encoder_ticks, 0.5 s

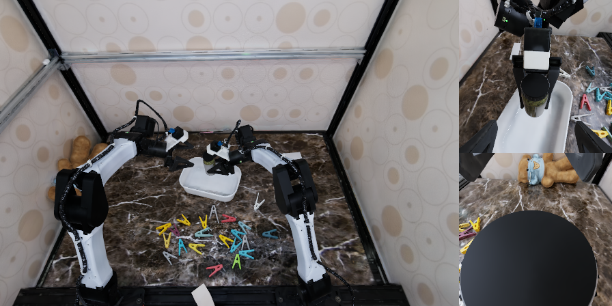R joints 20 133 104 -30 -60 -56, 445 11 126, -5 91 -42, 100 7 2, 45. L joints -10 117 96 -39 61 57, 436 80 206, 9 -90 -42, -100 -10 0, 80. Camera -123 -63 883, 64 0 -77, -1 -100 0
2276,3559,3232,1710,1362,1408,45,1929,3375,3142,1600,2737,2693,80

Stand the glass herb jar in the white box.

2275,3563,3237,1707,1329,1405,0,1929,3375,3142,1600,2737,2693,79
